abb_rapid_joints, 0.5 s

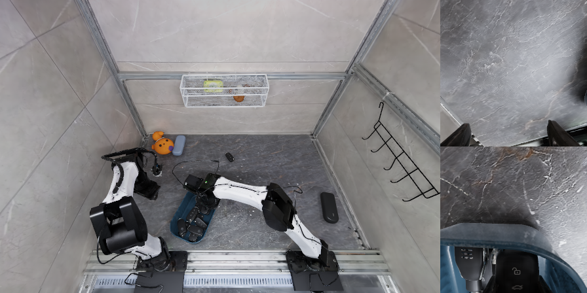R joints 65 135 116 -62 9 86, 238 125 59, 21 5 -98, -37 -92 -12, 33. L joints 19 87 67 -70 -2 42, 244 394 126, -1 1 -100, -38 -92 0, 68. Camera -118 71 887, 65 0 -76, 0 -100 0
T_ROB_R: MoveAbsJ [64.7,135.2,115.8,-61.8,9.5,85.8], vmax, fine, tool0;
T_ROB_R: g_MoveTo 33.1;
T_ROB_L: MoveAbsJ [18.7,87.0,67.3,-70.0,-1.9,42.2], vmax, fine, tool0;
T_ROB_L: g_MoveTo 67.6;

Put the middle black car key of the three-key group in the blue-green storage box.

T_ROB_R: MoveAbsJ [64.8,135.3,116.1,-61.8,9.5,85.8], vmax, fine, tool0;
T_ROB_R: g_MoveTo 45.7;
T_ROB_L: g_MoveTo 68.0;
